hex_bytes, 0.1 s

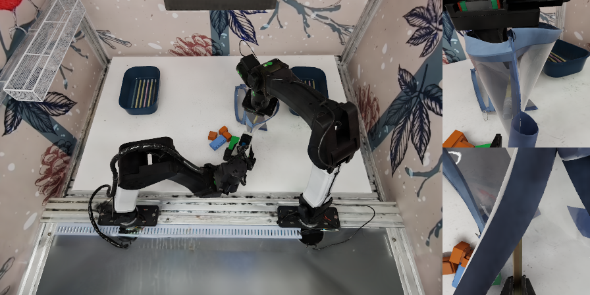R 114 724 528, 6 97 22, 91 4 -41, 6. L 71 750 430, 36 12 93, 92 10 -37, 14. Camera 882, -2 88 47, 100 2 0

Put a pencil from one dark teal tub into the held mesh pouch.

80E7FC7F780D801800FFF800800800800800800FFF
